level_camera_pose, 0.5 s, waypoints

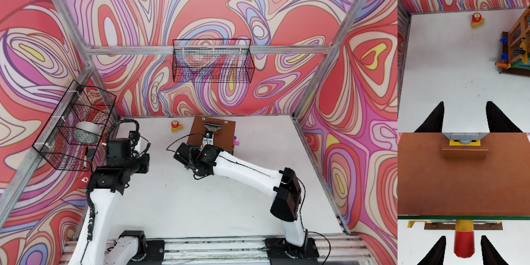R 32 699 441, 16 70 70, 98 -1 -21, 43. L -231 648 396, 3 72 69, 100 0 -4, 49. Camera 905, 0 77 63, 100 1 0
R508675360516570570598499479043 L442662349503572569600500496049

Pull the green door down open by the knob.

R509675360515569570598501478042 L442662349503572569600500496050
